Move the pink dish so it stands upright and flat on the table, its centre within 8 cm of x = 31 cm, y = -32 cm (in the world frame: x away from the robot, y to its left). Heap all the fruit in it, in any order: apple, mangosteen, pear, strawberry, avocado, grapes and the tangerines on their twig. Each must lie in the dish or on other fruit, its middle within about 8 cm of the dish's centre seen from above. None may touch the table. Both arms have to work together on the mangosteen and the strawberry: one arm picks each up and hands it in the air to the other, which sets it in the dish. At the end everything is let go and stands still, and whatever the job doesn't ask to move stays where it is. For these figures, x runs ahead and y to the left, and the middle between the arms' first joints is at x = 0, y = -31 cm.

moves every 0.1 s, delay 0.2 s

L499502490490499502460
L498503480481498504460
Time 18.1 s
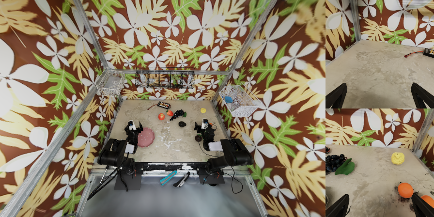C550 R591696372506524597600493495096 L435693368479517596598495522095

L495505463466497502460
L493517451450496500476
L490538435435496490485
L489547417424496481500
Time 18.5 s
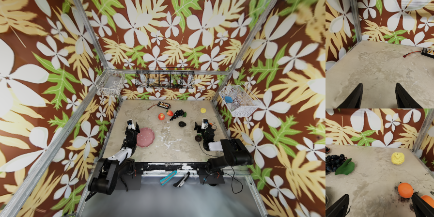C550 R591696372506524597600493495096 L435684363479524595598498522035

L490546402425497465500
L491538389429494452500
L499529386442492439500
L513524389454491430500
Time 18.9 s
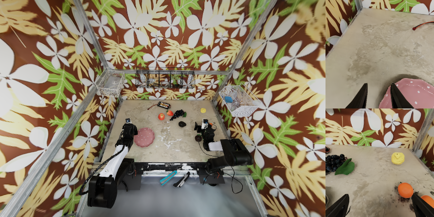C550 R591696372506524597600493495096 L430691354481564574597500526033

L530519407472493432500
L544510433489497439500
L542499459500499453500
L533492474507499465500
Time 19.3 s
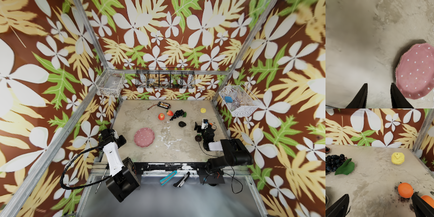C550 R591696372506524597600493495096 L421699324513591540576465555033

L526491486507502478500
L522492493506503486500
L519493498504504491500
L516495499503503493500
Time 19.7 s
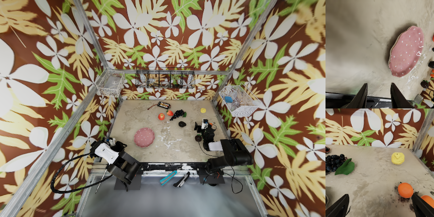C550 R591696372506524597600493495096 L426700315539582542558443558033

L514496499502502493500
L513496498501501493500
L510497498501501494500
L507498499500500496500
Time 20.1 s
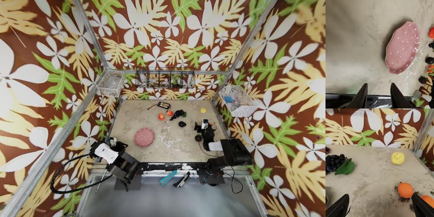C550 R591696372506524597600493495096 L428699315542580543558440555033

L503499499
hold
hold
hold
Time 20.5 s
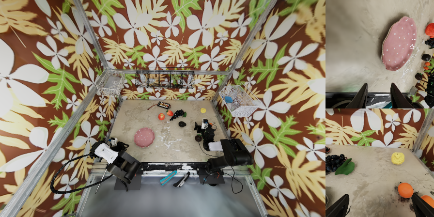C550 R591696372506524597600493495096 L431698315546578543556437555032

hold
L504505506
L509509512499500501500
L516516520
L518519527501498502500
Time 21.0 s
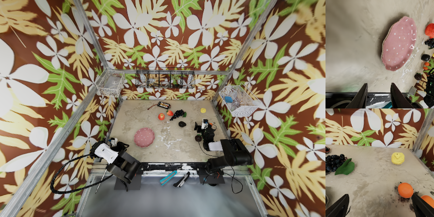C550 R591696372506524597600493495096 L432699315547578542556437555032

L514523529502495502500
L508525529502493502500
L502524528502492502500
L499523526503492502500
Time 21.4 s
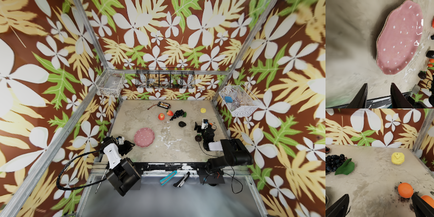C550 R591696372506524597600493495096 L441707320549579538558438553032

L497519524504493503500
L496517522505494504500
L496513519505496504500
L495510517504496504500
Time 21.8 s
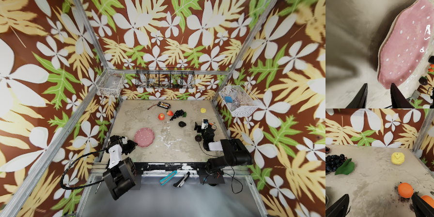C550 R591696372506524597600493495096 L444714324548578540555438555032

L493505515504497504500
L493502512503498504500
L493501510503498504500
L494501507502499504500
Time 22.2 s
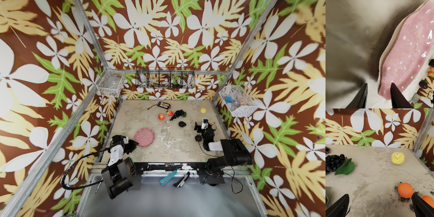C550 R591696372506524597600493495096 L444717326548578541554437556032

L495500507502499504500
L495500506502499504500
L495500505502499503500
L495500503501499503500
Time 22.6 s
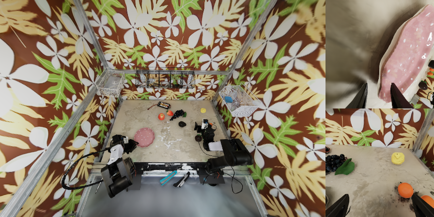C550 R591696372506524597600493495096 L444717327547578542554437556032

L497501502
hold
hold
hold
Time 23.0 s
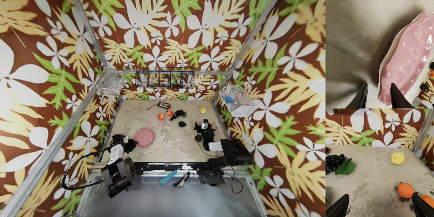C550 R591696372506524597600493495096 L443717328545578543555438556032

hold
hold
L501500499500500499468
L501500499500500499468
L501500499500500499488
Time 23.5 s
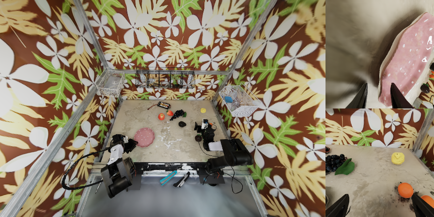C550 R591696372506524597600493495096 L443717328544579543555438556023

L498503497
L498504497497499501500
L498503497
R505499511494505503500 L499495498499499499497
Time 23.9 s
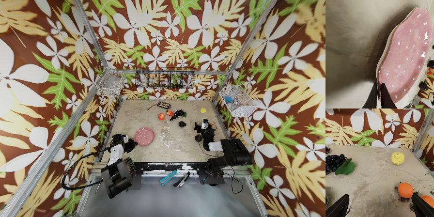C550 R591696372506524597600493495096 L444716329547577544555436553004

R509497523487510507500 L498485498502499497497
R518492541479519511500 L507471502504501494497
R524490550473526514500 L515457506507503492497
R526502546468530513500 L537462516506511492498
R527520535464531511500 L555470524504517493498
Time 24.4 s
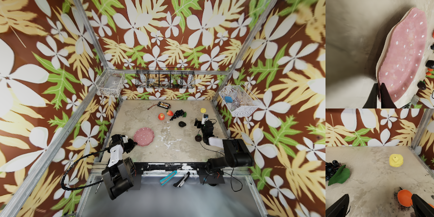C550 R593691383513532594599498487096 L444713328547576545554435553003

R524534518464528508500 L568475533505522493498
R521531508469524505500 L566475543508520493499
R514522496479517503500 L562473552511517493498
R509514490487511501500 L563472556513516492498
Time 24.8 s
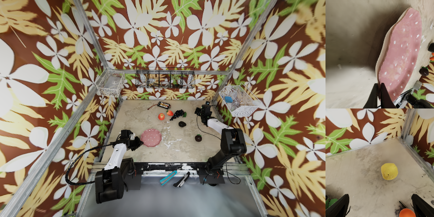C550 R600689401532559574591503459096 L463711329557578526565437543003

R506511487492507500500 L561476550512516492498
R504506492495505499500 L559478546512516491498
R503502497498504499500 L549488539512512492498
R502500499499503499500 L541497532511509492498
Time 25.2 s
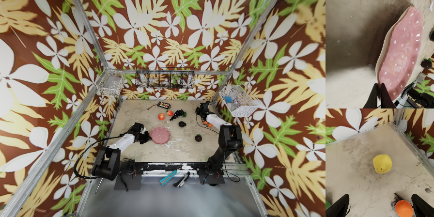C550 R602693399535566566588500453096 L477711338561577516571437532003

R501498501 L528504524509506493498
R500498502 L519509518507504495498
R500498501 L512510512505502497498
L509510508503501498498
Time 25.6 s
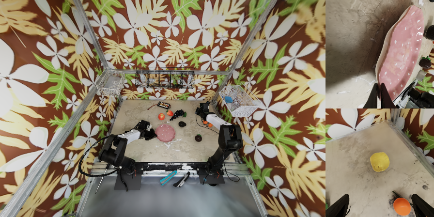C550 R603693398537567564587498451096 L487714345565574515571433522003

L505508504
L503506502
L502505500
L502505499
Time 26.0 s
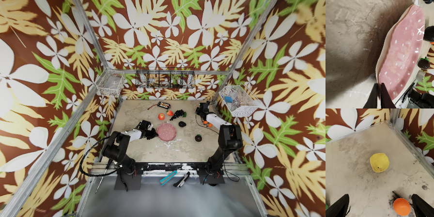C550 R603693399538567564587498450096 L490715348568572517569430519003

L501505499
L501505499
L501505498
L500504498
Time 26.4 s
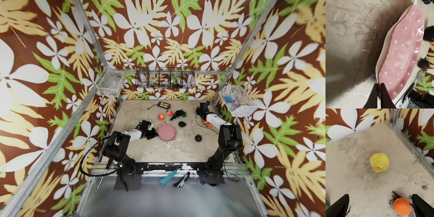C550 R603693399538567564587498450096 L490715348568571518569430518003

L499504497
L499504497
L499504497
L499503497
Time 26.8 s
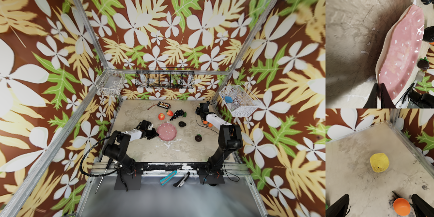C550 R603693399538567564587498450096 L490716349568571518568429518003

L499503497
R500500501500500500489 L499503497498500501518
R500500501500500500489 L498503497499500501518
R500500501500500500494 L499500498500501500514
L502493502502502497500
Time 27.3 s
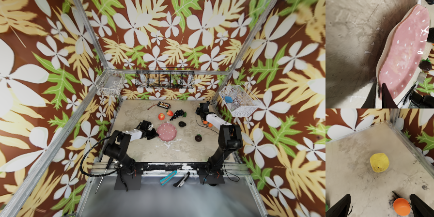C550 R603693399538567564587498450085 L490718347566574516571433522019

L502493502502502497500
L502493502502502498500
R504506508 L496485499502502498500
R508513515 L489476498502502498500
R515522527499501500500 L483460509505504502500
R520527534 L479447523508506505500
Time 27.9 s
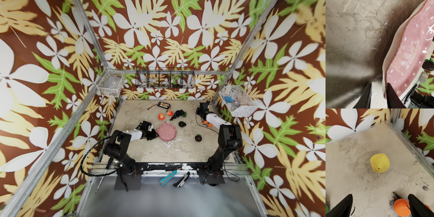C550 R603694401538567563587498450085 L488717346565574515571433522020

R523527537 L486444547514515517500
R521526535 L491449561518523529500
R516521530502498501500 L495461567518529538500
R513517527503498501500 L494474563515532544500
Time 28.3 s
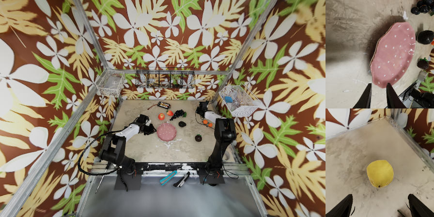C550 R609705410540569560586496448085 L484700360558580519580440508020

R510511521503498501500 L492482552510532543500
R509508516503498501500 L488483546508530540500
R506503510 L486486534505526534500
R504500507 L486488527503522528500
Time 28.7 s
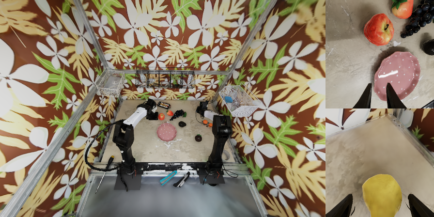C550 R612711417539569561586497449085 L487690382530594519593475474020

R503499504 L488494513501515519500
R503499504 L491498505500509512500
R503500503 L494500500500505507500
R503501502 L499498504502503503500
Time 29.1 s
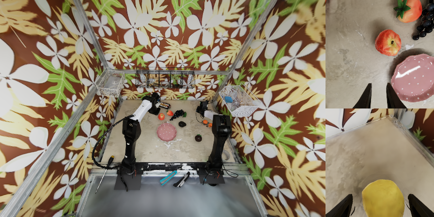C550 R613711418539568562586497449085 L484688388512598516591496458020

R503501502 L503497508503502501500
R502501501 L504497510504502500500
L504497509504501499500
L502499506
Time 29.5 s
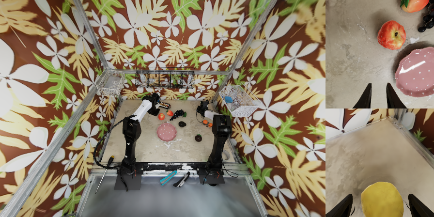C550 R614711419538568563586498450085 L483687387509598515590498456020

L502499505
L502500504
L501500502
hold
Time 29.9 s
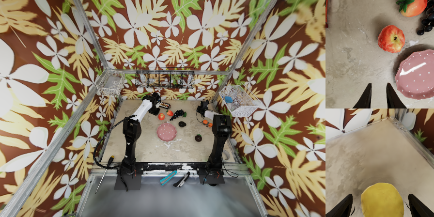C550 R614711419538568563587498450085 L483687388510598517590499456020

hold
hold
hold
hold
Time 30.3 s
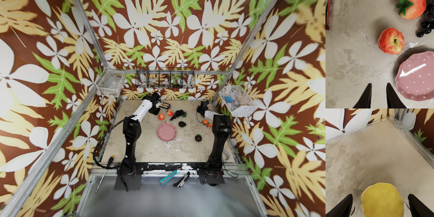C550 R614711419538568563587498450085 L484687389510598518590499456020

L499501498
hold
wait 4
R500501499499500499460
R500500499499500499460
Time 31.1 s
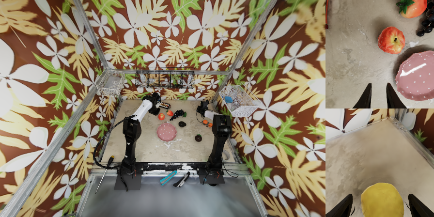C550 R614711419538568563587498450085 L483688389510598518590499456020

R500501499499500500460
R500501499499500500460
R500500499499500500460
R500500499499500500460
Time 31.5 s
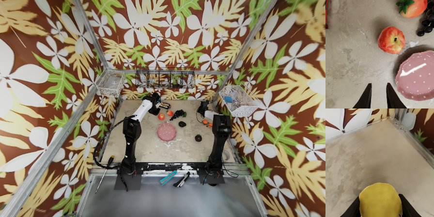C550 R614711419538568563587498450054 L483688389510598517590499456020

R499489499
R499478498
R488460491500500502490
R477442485501500504490
